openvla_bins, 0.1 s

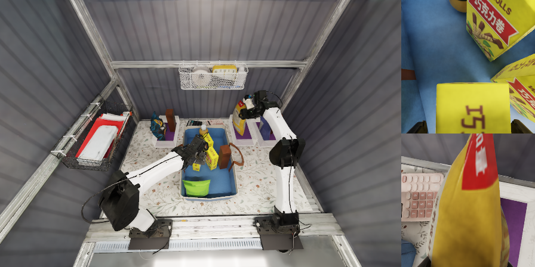R 293 -124 892, -23 4 97, 96 -14 24, 49. L -22 130 756, 13 12 98, 97 17 -15, 67. Camera 797, -1 -63 -77

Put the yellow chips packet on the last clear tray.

128 128 128 128 128 128 122 128 128 128 128 128 128 194
